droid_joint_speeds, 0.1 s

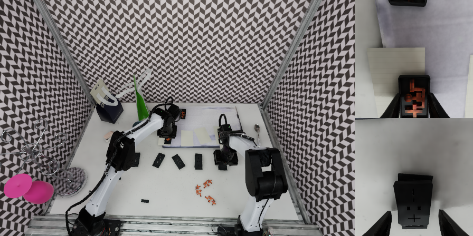R joints 9 105 67 -51 0 7, 315 -256 21, -1 -1 -100, 3 -100 1, 61. L joints -32 143 129 -64 -7 -30, 465 41 30, 23 0 -97, -2 -100 0, 38. Camera -102 -61 881, 64 5 -77, 6 -100 -2

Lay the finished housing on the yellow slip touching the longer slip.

[0.00, 0.00, 0.00, 0.00, 0.00, 0.00, 0.35, -0.01, -0.03, -0.06, 0.04, -0.01, -0.01, 0.63]
